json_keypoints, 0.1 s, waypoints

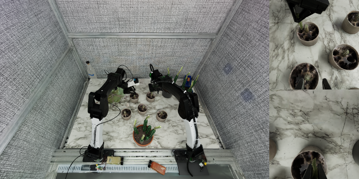R 500 -91 117, 42 12 -90, 22 -97 -2, 9. L 442 71 161, 5 -71 -70, -100 -7 0, 28. Camera -134 70 876, 64 0 -77, 0 -100 1
{"right": {"points": [449.0, -105.6, 224.9, 496.6, -77.2, 117.5, 503.1, -105.2, 116.9]}, "left": {"points": [435.9, 156.8, 245.1, 417.7, 69.5, 161.3, 465.8, 72.8, 161.3]}}

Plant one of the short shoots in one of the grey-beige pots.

{"right": {"points": [450.8, -106.5, 226.7, 500.1, -79.0, 120.1, 505.8, -103.5, 119.4]}, "left": {"points": [435.7, 156.6, 244.6, 418.0, 69.3, 160.7, 466.1, 72.6, 161.0]}}
